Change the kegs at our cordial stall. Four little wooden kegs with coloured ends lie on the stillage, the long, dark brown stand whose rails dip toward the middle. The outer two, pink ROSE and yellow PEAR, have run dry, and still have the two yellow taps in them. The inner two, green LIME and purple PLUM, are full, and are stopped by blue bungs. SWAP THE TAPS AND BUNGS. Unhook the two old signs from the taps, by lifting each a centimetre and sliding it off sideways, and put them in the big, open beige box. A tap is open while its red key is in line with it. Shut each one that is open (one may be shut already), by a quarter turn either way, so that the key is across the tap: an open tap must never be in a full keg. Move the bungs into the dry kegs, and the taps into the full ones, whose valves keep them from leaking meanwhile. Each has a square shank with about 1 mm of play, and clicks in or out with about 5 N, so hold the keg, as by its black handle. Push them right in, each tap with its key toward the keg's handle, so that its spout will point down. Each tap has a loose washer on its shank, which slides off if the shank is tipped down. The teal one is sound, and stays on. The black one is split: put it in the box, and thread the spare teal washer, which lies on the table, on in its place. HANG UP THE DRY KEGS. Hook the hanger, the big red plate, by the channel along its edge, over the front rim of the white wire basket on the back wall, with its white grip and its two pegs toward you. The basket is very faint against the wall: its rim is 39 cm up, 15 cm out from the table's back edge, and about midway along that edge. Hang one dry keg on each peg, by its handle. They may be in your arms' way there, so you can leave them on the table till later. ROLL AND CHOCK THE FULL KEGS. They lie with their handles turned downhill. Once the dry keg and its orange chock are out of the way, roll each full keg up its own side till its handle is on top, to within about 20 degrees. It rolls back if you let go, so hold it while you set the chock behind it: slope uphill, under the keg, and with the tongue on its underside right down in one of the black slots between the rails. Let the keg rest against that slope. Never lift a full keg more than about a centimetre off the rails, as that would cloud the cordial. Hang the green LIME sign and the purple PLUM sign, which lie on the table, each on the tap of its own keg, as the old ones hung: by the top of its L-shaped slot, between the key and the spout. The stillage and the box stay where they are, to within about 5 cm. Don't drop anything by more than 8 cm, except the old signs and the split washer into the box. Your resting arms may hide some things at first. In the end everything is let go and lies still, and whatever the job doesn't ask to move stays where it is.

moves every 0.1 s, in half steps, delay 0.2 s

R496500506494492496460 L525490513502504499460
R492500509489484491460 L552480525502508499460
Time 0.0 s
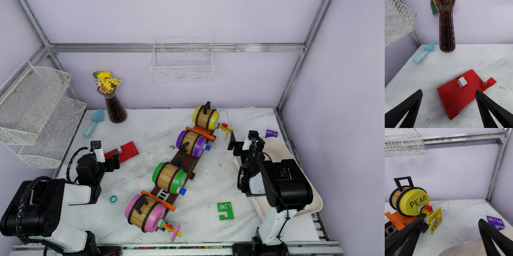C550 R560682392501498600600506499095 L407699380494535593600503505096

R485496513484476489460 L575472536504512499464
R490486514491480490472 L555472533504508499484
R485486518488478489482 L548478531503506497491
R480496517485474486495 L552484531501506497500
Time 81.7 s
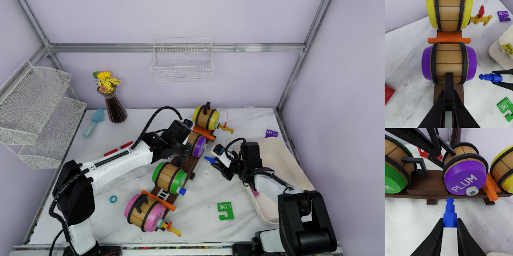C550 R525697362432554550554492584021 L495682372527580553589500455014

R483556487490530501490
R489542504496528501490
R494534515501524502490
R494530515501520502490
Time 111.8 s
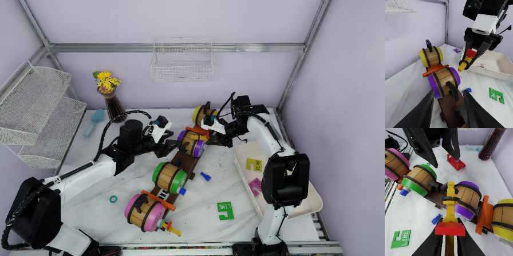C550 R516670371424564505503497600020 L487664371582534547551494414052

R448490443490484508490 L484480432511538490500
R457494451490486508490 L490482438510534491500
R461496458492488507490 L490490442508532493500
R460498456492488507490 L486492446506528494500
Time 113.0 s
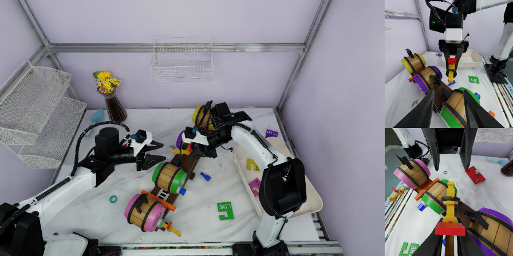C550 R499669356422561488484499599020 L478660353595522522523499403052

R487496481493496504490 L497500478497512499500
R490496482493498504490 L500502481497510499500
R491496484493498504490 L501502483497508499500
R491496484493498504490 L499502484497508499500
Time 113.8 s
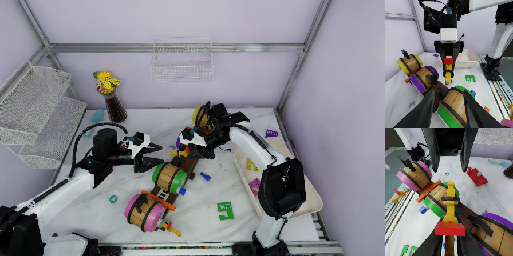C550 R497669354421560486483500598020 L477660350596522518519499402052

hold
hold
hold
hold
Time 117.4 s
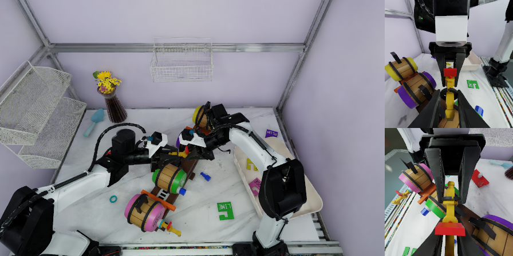C550 R496668353421559485482501598020 L491662353596521518519498402029

L499502498500500500471
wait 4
L497498499501500496490
L493494498502500493490
L491490497503498491490
L488486496503498489490
L485484494503498489490
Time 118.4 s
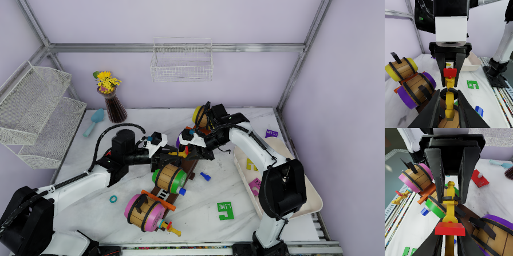C550 R496668353421559485482501598020 L491662353596520518519498402029

L483480493504498486490
L480480492504500486490
L479478492506500485490
L479478492506500485490
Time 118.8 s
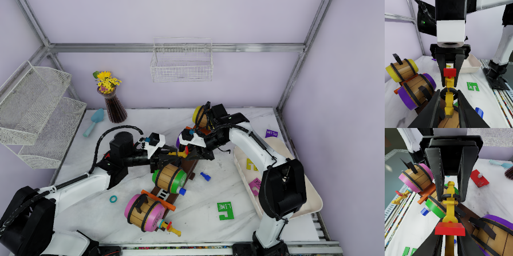C550 R496668353421559485482501598020 L490662353597515519520498402029

L477478493506500485490
L477478493506500485490
L477478493506500487490
L481484494505500490490
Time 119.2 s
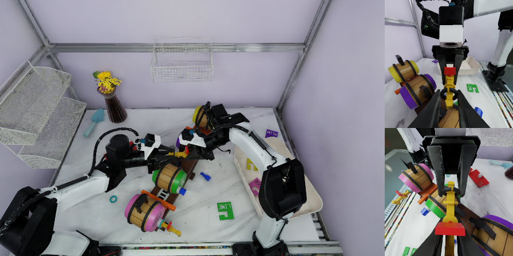C550 R496668353421559486482501598020 L487661352598509519520497402029

L485490492506500492490
L487496494504500494490
L490500495505500496490
L490508495
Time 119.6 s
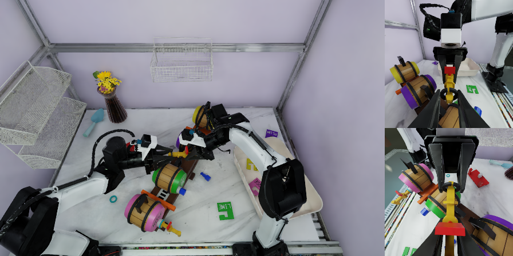C550 R496668353421559486482500598020 L486661352598506519519498402029

L492516496
L492520496
L493524498
L491524499
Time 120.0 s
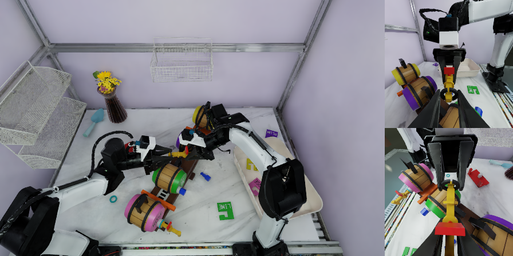C550 R496668353421559486482500598020 L485661351598504519519500402030

L491520499
L489516497495498504490
L486514496494498506490
L484512497492500507490
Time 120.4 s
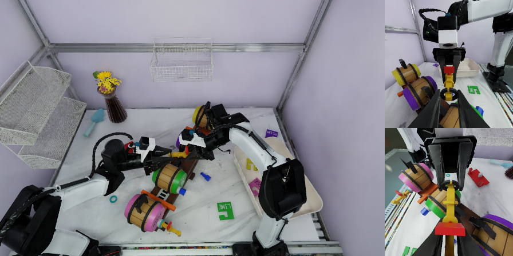C550 R496668353421560486482501598020 L485661351598503519519501402030

L482508495492500509490
L484504495494500508490
L484500495494500508490
L486494496496500508490
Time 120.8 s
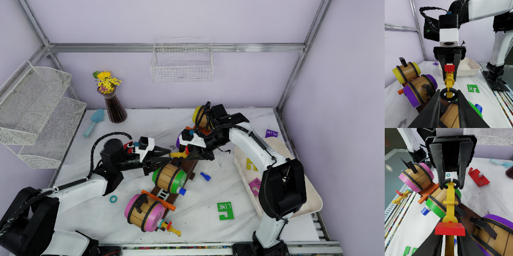C550 R497669353421560485482501598020 L484662351598505519520500402030

L486490496497500505490
L489490497
L491494499
L493494498
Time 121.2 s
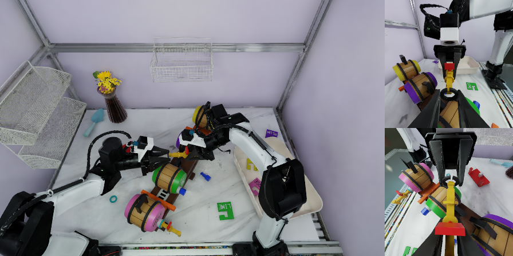C550 R497669353421560485482501598020 L483662351598508519520498402030

L494492500
L494492500
L494490500
L496492499
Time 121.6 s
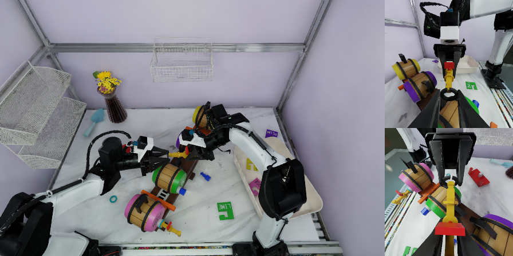C550 R497669353421560485482501598020 L482662351598509519520497402030

L497494499
hold
hold
hold
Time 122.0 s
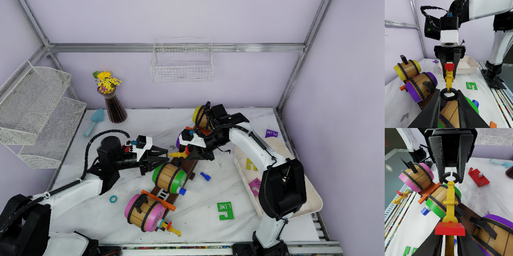C550 R497669353421560485482501598020 L482661351598509519520498402030

hold
hold
L476494497
L450490495
L465450495503498503490
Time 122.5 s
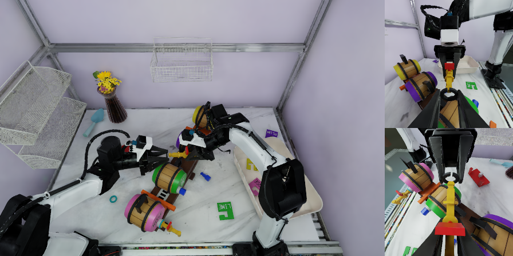C550 R497669353421560485482501598020 L481661351598509519520498402030

L495420491505498509490
L544404473507496515490
L569410459507490521490
L574462449499486523490
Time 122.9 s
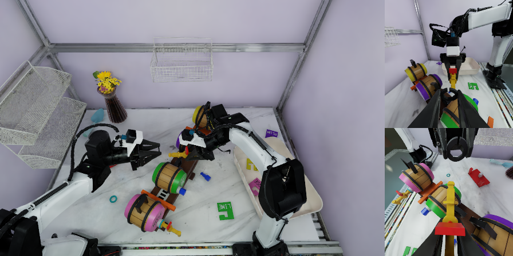C550 R496669353421559485482501598020 L476649351597508523522504403030

L563504456495480525490
L555530467494476525490
L555538469495476525490
L555530469502476520490
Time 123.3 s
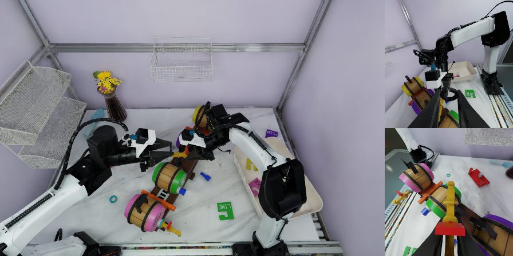C550 R496669353421559485482501598020 L489636339597513522520513403030

L551524471506476517490
L550528473509476514490
L553530476509476514490
L558536477510476511490
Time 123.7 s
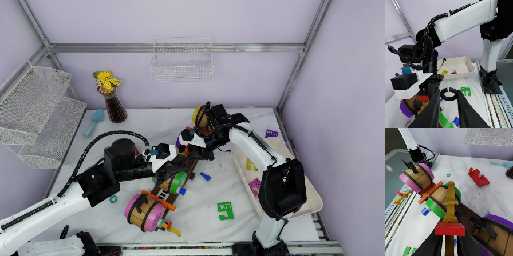C550 R496669353421559485482501598020 L500640330594522526523515404030

L542532495508480510490
L546534500507480508490
L554532499508480506490
L571536485510482505490
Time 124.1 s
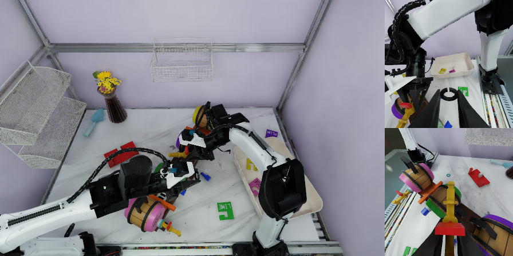C550 R496669353421559485482501598020 L508646323590529532527521406030

L558524490509486501490
L555520501510484499490
L561518505510482499490
L576528500511484501490
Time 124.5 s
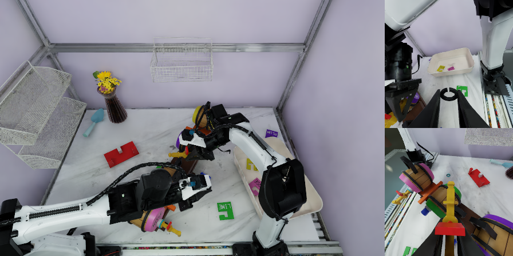C550 R496669353421559485482501598020 L517653319588534535527525407030

L561526499508488499490
L558528509508486499490
L562526516510486497490
L578532514510486499490
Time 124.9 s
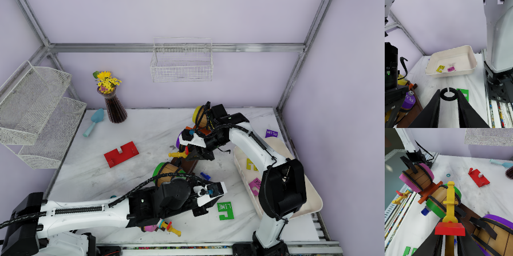C550 R496669353421559485482501598020 L526659317585536539529530409030

L563530511508490499490
L559532519508490499490
L561528526510490499490
L574534533510490499490
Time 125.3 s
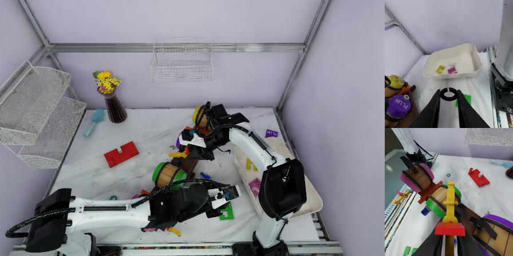C550 R496669353421559485482501598020 L536665319582538543532533411030

L557534526508492499490
L552536531507492502490
L554532541507490502490
L567534552509490501490
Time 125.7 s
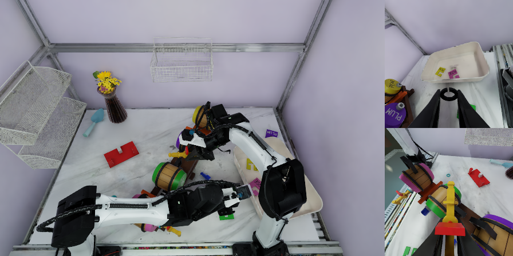C550 R496669353421559485482501598020 L545671323580538546533537413030

L548538545507492502490
L542546551506492504490
L546544557506492504490
L559542565508492504490
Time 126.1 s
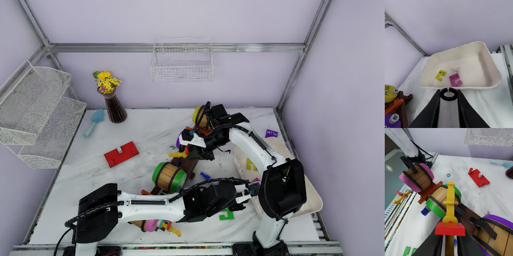C550 R496669353421559485482501598020 L554675328579538548533540414030

L541544550504494505490
L537554549503494510490
L535554550503496510490
L541550556502496508490
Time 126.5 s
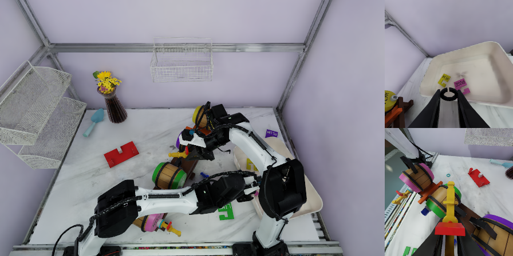C550 R496669353421559485482501598020 L562678338577536552536542417030

L529556545501496510490
L523556537499496511490
L521552527499498511490
L521548525499498509490
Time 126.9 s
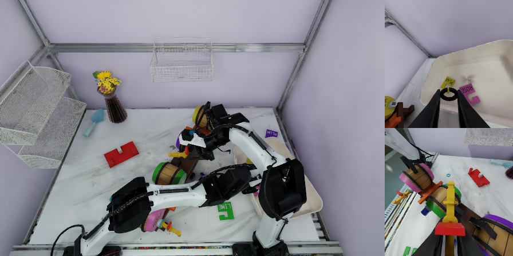C550 R496669353421559485482501598020 L567680346576536555538544419030

L513546519499498509490
L509548516499498509490
L509548514498498507490
L511546515498500507490
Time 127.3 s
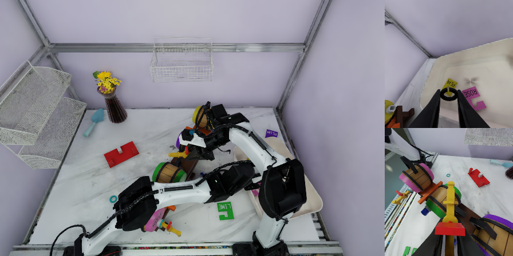C550 R496668353421559485482501598020 L570681350575536555538546419030

L511548515498498507490
L510548518498498507490
L512548517498498507490
L508546512498498507490
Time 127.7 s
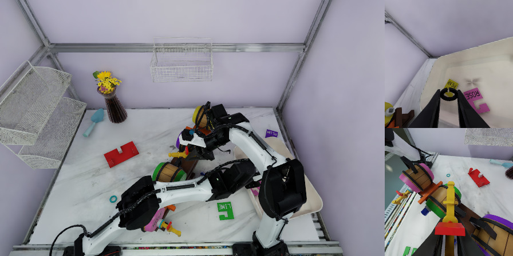C550 R496668353421559485482501598020 L571682352575537555537546419030

L504544507498498507490
L501544502498498507490
L503540501
L503540501
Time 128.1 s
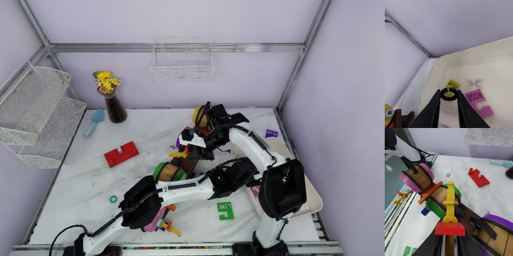C550 R496668353421559485482501598020 L572683353574537556537546420030

L503540501
L503536501
L502524499
L502506499
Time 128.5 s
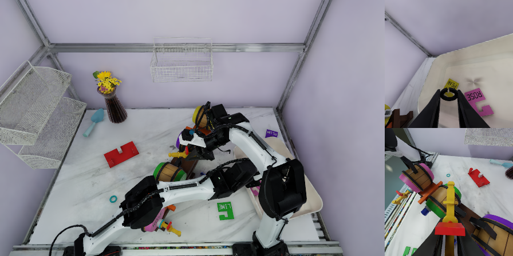C550 R496668353421559485482501598020 L573687353573540555536547419030

L500494500
L501492502
L501492502
L500492500
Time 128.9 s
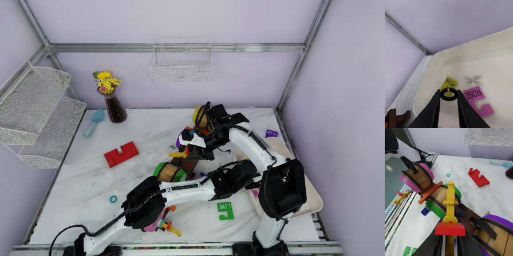C550 R496668353421559485482501598020 L573689353573540555536547419030

L501492502
L501492502
L501492502
L500494500
L500496500
L500496500
hold
L500496500
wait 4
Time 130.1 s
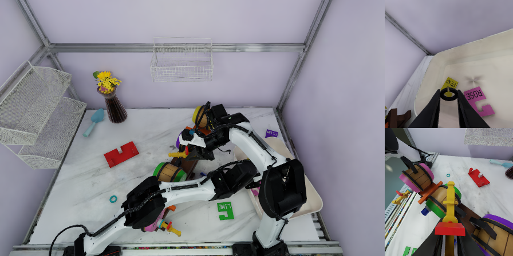C550 R496668353421559485482501598020 L573688354573540556536547419030

L500500500500500500515
L500500500500500500515
L500500500500500500514
L500500500
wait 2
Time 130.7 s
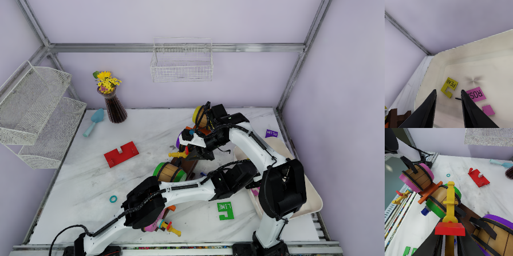C550 R496668353421559485482501598020 L573688354573540556536547419044

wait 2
L480494477496498501508
L460488454492494502508
L442480439490490501500
L443450428489488497500
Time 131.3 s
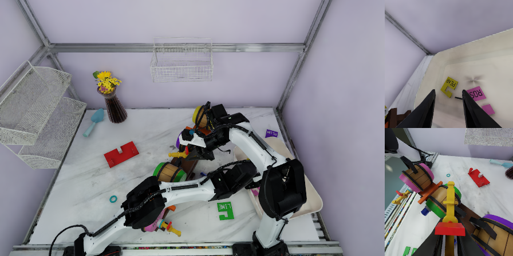C550 R496668353421559485482501598020 L571690353572541556536547419049

L445434428489488493500
L438438434487486494500
L447466454489486499500
L440480459487486504500
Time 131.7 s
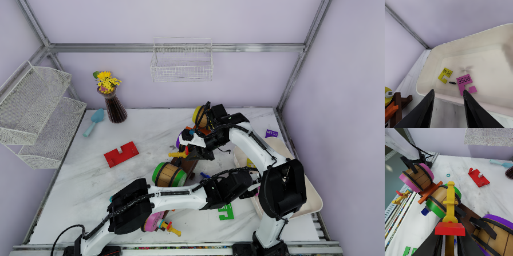C550 R496668353421559485482501598020 L563685342569544557539543419051

L433488457485486507500
L417488447482484510500
L435480456487488506500
L434472459487486504500
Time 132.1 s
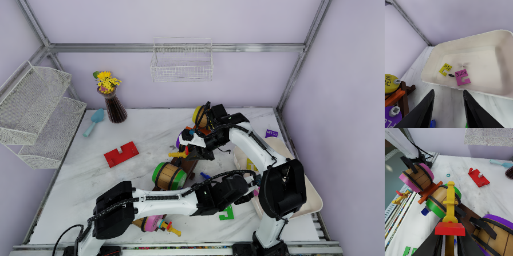C550 R496668353421559485482501598020 L553680335565548558545538419051

L425478464485484507500
L410484458483482512500
L427488465485486511500
L424484468485486511500
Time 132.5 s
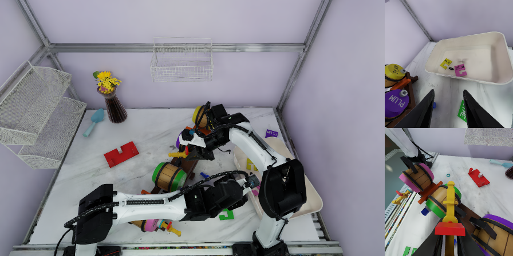C550 R496668353421559485482501598020 L544674329562551559550533420051

L415488471483484512500
L401488469482482514500
L417490472485486513500
L417488477485486511500
